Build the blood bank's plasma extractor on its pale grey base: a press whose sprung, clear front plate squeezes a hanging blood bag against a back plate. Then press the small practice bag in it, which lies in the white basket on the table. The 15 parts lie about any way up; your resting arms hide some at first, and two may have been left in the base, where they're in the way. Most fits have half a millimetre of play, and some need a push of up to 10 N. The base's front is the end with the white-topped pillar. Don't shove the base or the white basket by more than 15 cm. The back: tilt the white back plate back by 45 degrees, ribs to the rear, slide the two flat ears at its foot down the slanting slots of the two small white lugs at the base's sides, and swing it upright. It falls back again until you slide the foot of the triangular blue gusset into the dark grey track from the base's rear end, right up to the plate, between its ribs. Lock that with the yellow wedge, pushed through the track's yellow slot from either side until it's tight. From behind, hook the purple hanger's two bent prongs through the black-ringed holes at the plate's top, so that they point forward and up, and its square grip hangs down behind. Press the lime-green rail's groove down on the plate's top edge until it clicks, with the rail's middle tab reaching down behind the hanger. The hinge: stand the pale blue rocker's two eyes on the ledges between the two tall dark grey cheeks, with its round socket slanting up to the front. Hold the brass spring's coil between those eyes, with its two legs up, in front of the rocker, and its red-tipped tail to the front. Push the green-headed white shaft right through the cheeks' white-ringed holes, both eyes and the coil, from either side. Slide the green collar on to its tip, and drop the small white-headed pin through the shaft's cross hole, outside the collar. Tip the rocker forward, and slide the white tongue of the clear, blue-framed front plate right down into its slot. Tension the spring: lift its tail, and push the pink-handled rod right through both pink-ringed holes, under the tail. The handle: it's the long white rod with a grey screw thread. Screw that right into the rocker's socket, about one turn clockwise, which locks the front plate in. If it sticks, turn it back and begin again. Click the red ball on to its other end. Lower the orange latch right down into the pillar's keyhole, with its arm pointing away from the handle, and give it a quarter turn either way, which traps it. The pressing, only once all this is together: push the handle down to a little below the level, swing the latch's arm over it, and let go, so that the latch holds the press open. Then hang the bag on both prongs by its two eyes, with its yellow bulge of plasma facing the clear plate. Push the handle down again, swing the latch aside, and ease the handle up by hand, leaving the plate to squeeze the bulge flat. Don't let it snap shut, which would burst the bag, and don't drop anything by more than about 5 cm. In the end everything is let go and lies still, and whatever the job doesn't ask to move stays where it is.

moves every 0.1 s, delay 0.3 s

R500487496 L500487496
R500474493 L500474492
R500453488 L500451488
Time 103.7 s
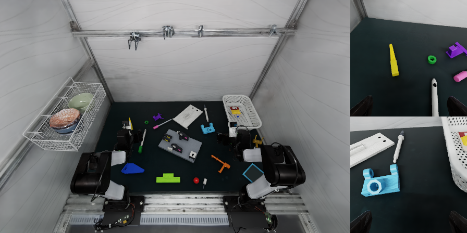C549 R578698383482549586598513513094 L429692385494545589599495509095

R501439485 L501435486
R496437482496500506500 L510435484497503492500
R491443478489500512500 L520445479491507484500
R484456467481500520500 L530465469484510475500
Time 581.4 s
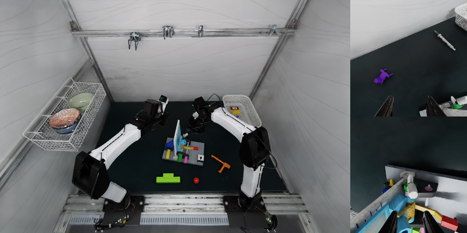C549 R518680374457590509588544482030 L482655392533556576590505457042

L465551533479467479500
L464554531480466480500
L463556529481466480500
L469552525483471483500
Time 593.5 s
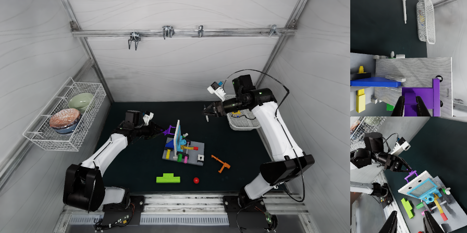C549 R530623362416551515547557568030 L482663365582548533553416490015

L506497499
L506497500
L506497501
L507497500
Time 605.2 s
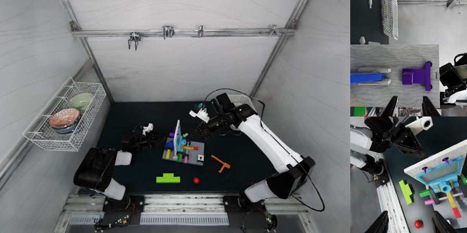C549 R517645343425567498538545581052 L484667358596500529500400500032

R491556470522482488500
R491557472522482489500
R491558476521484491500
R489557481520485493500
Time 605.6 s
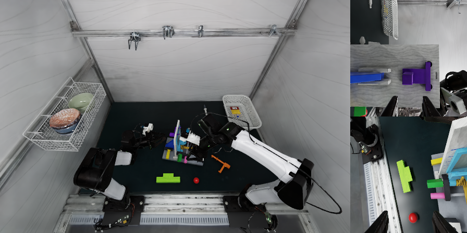C549 R513662328437577493526530592052 L484667358596500529500400500032

R485550491518489496500
R481543497515492498500
R480532505511497500500
R482525507508499501500
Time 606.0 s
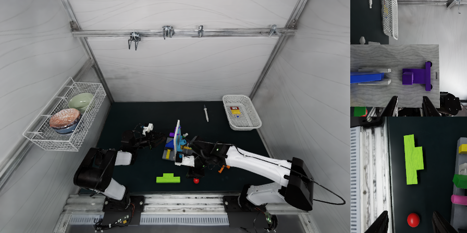C549 R512683315450586492508514599052 L484667358596500529500400500032

R487513508506500502500
R491506506504501502500
R495504504503501501500
R498504503
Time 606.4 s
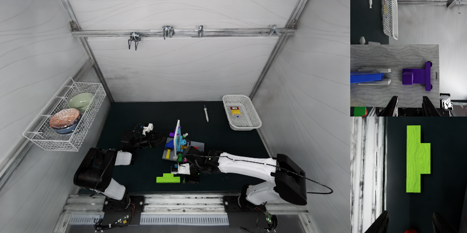C549 R507696313453588497501504600052 L484667358596500529500400500032

R500505501
R500505501
R500505500
R500504500
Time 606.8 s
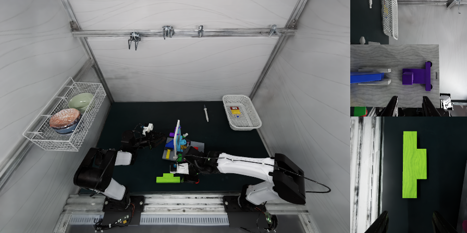C549 R506696314451587499501501600052 L484667358596500529500400500032

R501502500
R501501501
hold
hold
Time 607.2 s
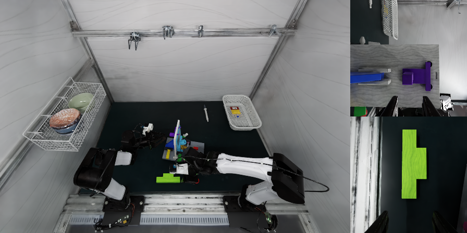C549 R506697314452587500501500600052 L484667358596500529500400500032

R493512499
R488521498499500501500
R486525498499500502500
R485521499
R483512501501501504500
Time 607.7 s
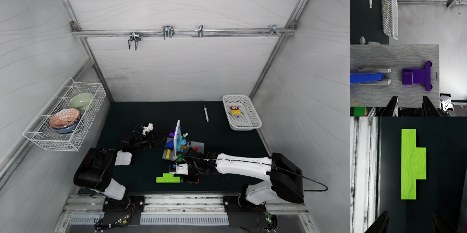C549 R505699314452588500501500600052 L484667358596500529500400500032

R483508502501500504500
R487506502501500503500
R490505502
R491505501
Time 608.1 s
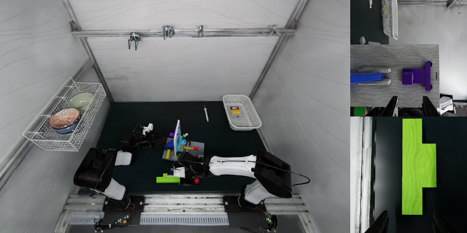C549 R502707313453588499501502600052 L484667358596500529500400500032

R491505501
R492506501
R493506501
R493504500
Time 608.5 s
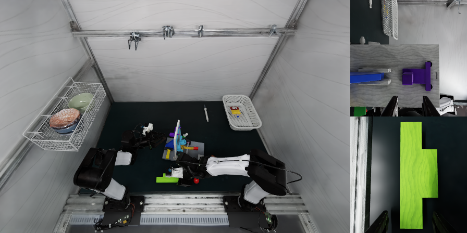C549 R499710313451587499501502600052 L484667358596500529500400500032

R494501500
R496499500
R497499501
R498499501
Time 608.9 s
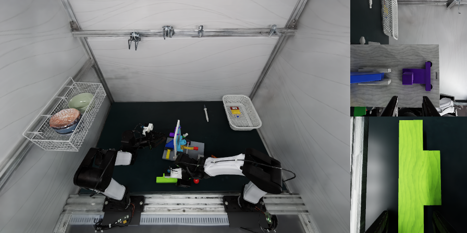C549 R498712314451587499501502600052 L484667358596500529500400500032

R498499501
hold
hold
hold
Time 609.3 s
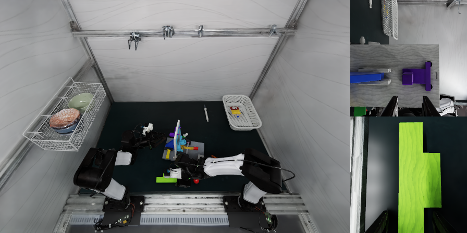C549 R498712314451587500501501600052 L484667358596500529500400500032

hold
hold
R499499500
R499499500
R499499500
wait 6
R499499500500500500460
R499499501500500500460
R499499501500500500467
R500499500500500500475
R500500500500500500475
R500500500500500500474
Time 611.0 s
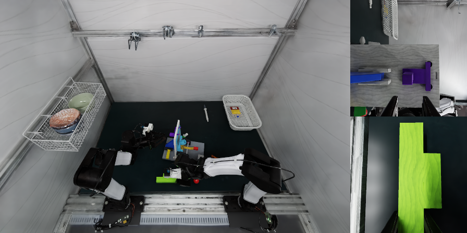C549 R497712314451587500501501600027 L484667358596500529500400500032

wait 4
R500490500
R500479500
R499455501499501502490
R499433502499503504490
R499419505499506507490
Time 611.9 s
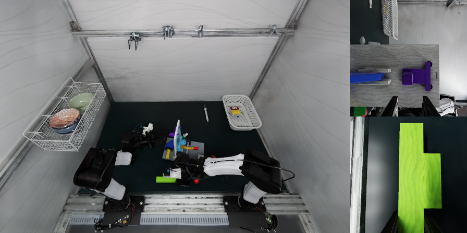C549 R497711314451587500501501600027 L484667358596500529500400500032

R502418506497509509490
R507425506494511509490
R510429509491513511490
R510428509490514514490
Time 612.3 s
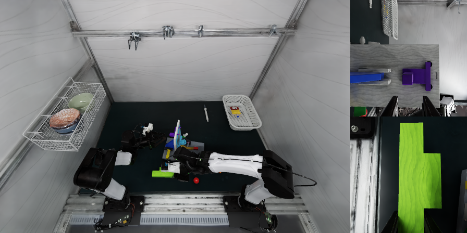C549 R493690316444583503503499600027 L484667358596500529500400500032

R509424508490515517490
R510421506490514519490 L489494491501498502515
R511419506490514521490 L479489482503497503515
R515420505490513522490 L477481460510493510508
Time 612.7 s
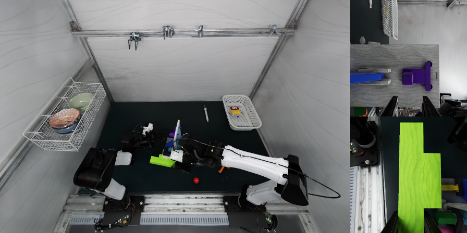C549 R494667320434575508517504599027 L484667358596500529500400500032

R517422503490512522490 L483480443515492517500
R518431500491509520490 L494488438519494524500
R517440498492507518490 L499503445518494528500
R514455496493505514490 L502515458514495531500
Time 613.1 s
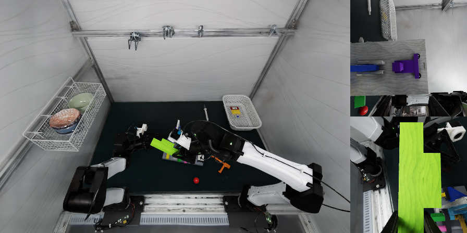C549 R496642324422560515529514595027 L478659351594500535504401490047

R512466496494503511490 L502513463516497533500
R508477496496502508490 L499504469520499533500
R506485497498501506490 L496499471523501533500
R504489497499500504490 L494494474526503533500
